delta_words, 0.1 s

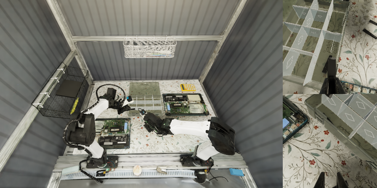R 32 777 372, -35 75 56, 74 -15 66, 17. L -104 754 467, 70 69 18, 25 0 -97, 10. Camera 876, -1 78 63, 100 1 0

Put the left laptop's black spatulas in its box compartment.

R right 28 near 7 tipaway 6 cw 18 tipleft 4 close 1 L right 23 down 4 away 14 tipnear 3 cw 5 tipleft 13 close 10
